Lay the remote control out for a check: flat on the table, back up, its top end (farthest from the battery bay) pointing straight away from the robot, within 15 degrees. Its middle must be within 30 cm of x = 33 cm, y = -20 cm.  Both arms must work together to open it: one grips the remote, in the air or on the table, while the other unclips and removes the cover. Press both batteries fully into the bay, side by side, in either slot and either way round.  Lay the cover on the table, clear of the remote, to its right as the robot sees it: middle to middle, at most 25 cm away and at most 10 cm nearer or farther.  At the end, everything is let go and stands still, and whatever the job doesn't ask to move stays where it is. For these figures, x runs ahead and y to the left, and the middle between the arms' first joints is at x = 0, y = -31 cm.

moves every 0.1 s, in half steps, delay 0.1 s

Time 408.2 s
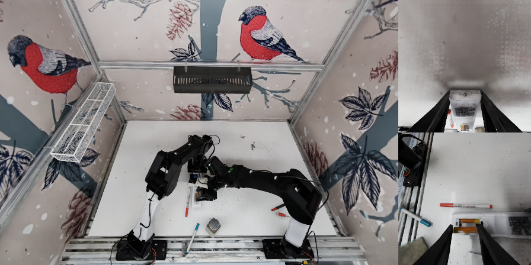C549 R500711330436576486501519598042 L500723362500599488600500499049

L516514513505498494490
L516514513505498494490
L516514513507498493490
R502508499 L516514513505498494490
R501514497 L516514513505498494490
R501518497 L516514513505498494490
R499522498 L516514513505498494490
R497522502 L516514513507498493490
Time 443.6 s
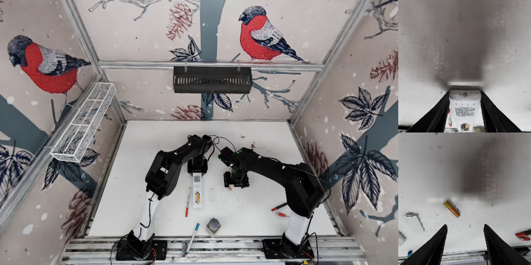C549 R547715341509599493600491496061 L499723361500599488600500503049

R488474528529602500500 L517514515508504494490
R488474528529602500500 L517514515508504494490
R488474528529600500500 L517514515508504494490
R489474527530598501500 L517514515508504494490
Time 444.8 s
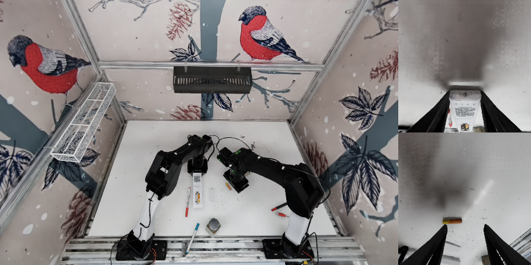C549 R547715342512599496555490417061 L499723361500599488600500503049

R487478523518502505500 L517514515508504494490
R488478521515500504500 L517514515508504494490
R491484516511500505500 L517514515508504494490
R497492509 L517514515508504494490
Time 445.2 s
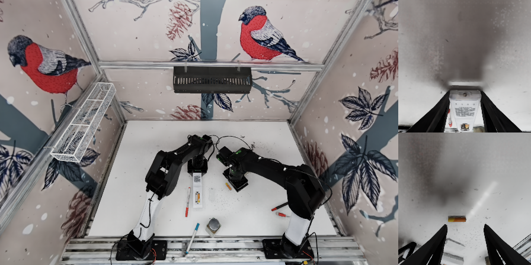C549 R546712344511599502555495416061 L499723361500599488600500503049

L517514515508504494490
R502504499 L517514515508504494490
R502504496 L517514515508504494490
R502504496 L517514515508504494490
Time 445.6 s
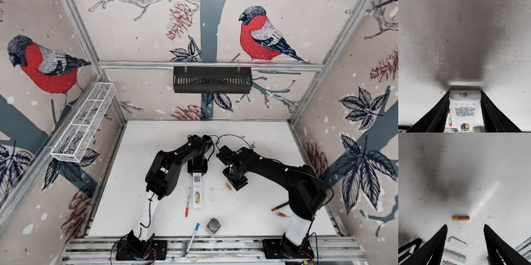C549 R545711346510599504555498416061 L499723361500599488600500503049

R502504496 L517514515508504494490
R502504496 L517514515508504494490
R502504496 L517514515508504494490
R502504496 L517514515508504494490
R502504496 L517514515508504494490
R502504496 L517514515508504494490
R497506499 L517514515508504494490
R492510503 L517514515508504494490
R489512505 L517514515508504494490
R484516509 L517514515508504494490
R481518511 L517514515508504494490
R476520511 L517514515508504494490
R476516511 L517514515508504494490
R481510511 L517514515508504494490
R486508507 L517514515508504494490
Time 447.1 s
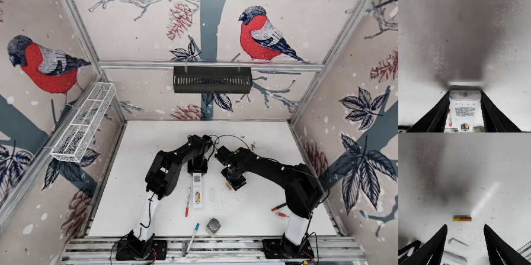C549 R544713346511599504555497417061 L499723361500599488600500503049

R487506506 L517514515508504494490
R489508505 L517514515508504494490
R489508505 L517514515508504494490
R491508504 L517514515508504494490
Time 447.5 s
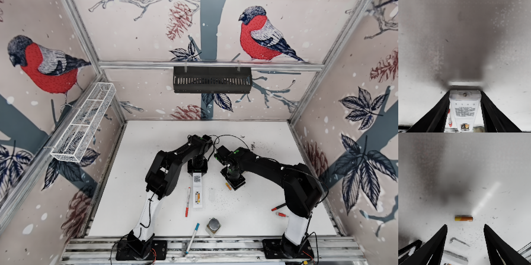C549 R543713347510599504555497417061 L499723361500599488600500503049

R494504502 L517514515508504494490
R496502501 L517514515508504494490
L517514515508504494490
L517514515508504494490
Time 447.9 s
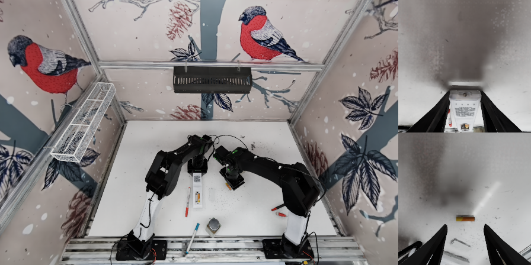C549 R542714347511599504555497416061 L499723361500599488600500503049

L517514515508504494490
L517514515508504494490
L517514515508504494490
R500512500 L517514515508504494490
R500522500 L517514515508504494490
R500528500 L517514515508504494490
R504528495 L517514515508504494490
R507530493 L517514515508504494490
R510530490 L517514515508504494490
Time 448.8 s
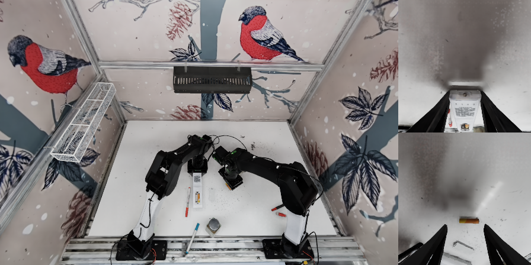C549 R541716348509599505555499416061 L499723361500599488600500503049

R510530490 L517514515508504494490
R510530490 L517514515508504494490
R510528490 L517514515508504494490
R510522490 L517514515508504494490
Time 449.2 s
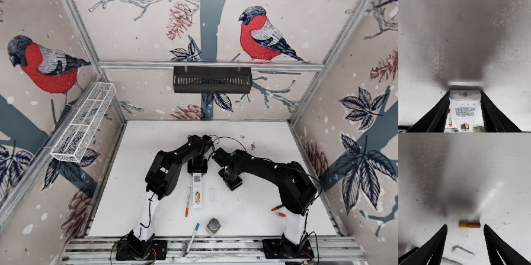C549 R541719348509599505555499416061 L499723361500599488600500503049

R510518490 L517514515508504494490
R510512490 L517514515508504494490
R512512489 L517514515508504494490
R512512489495502496500 L517514515508504494490
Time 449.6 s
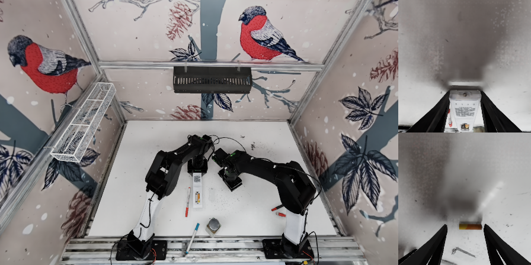C549 R541720349509599505555500416061 L499723361500599488600500503049

R511512488 L517514515508504494490
R510510490 L517514515508504494490
R509508492 L517514515508504494490
R507504495 L517514515508504494490
